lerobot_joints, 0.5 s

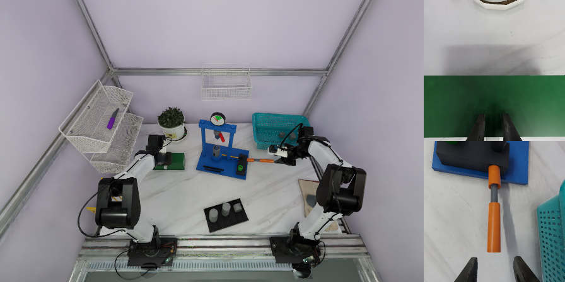R joints -10 100 76 -51 -30 -91, 381 -287 115, 30 44 -85, 95 -16 25, 39. L joints 0 92 59 -26 0 0, 394 298 91, 52 -1 -85, -1 -100 0, 17. Camera -117 57 869, 63 -1 -77, -1 -100 0
{"right_j1.pos": -10.2, "right_j2.pos": 100.5, "right_j3.pos": 76.3, "right_j4.pos": -51.1, "right_j5.pos": -29.7, "right_j6.pos": -91.0, "right_grip.pos": 42, "left_j1.pos": -0.3, "left_j2.pos": 91.7, "left_j3.pos": 59.0, "left_j4.pos": -25.6, "left_j5.pos": -0.3, "left_j6.pos": -0.3, "left_grip.pos": 19}

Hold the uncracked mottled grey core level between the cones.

{"right_j1.pos": -10.2, "right_j2.pos": 100.5, "right_j3.pos": 76.3, "right_j4.pos": -51.1, "right_j5.pos": -29.7, "right_j6.pos": -91.0, "right_grip.pos": 42, "left_j1.pos": -2.9, "left_j2.pos": 83.8, "left_j3.pos": 64.4, "left_j4.pos": -40.5, "left_j5.pos": -0.6, "left_j6.pos": 3.0, "left_grip.pos": 30}
